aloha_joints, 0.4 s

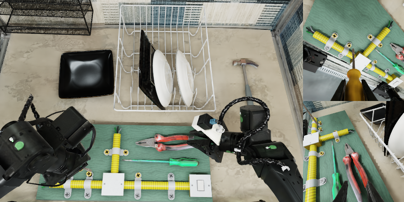R joints 7 61 34 -28 -50 -43, 229 -152 144, 28 80 -54, 92 -38 -9, 30. L joints -45 71 78 -90 1 -81, 141 162 221, 5 -10 -99, 58 -81 11, 24. Camera 14 -6 881, 42 -3 -91, -3 -100 2
[-0.789, 1.235, 1.354, -1.572, 0.020, -1.406, 0.25, 0.114, 1.062, 0.594, -0.488, -0.866, -0.743, 0.32]

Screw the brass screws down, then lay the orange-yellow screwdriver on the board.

[-0.791, 1.250, 1.337, -1.580, 0.005, -1.536, 0.00, 0.114, 1.062, 0.594, -0.488, -0.866, -0.743, 0.32]
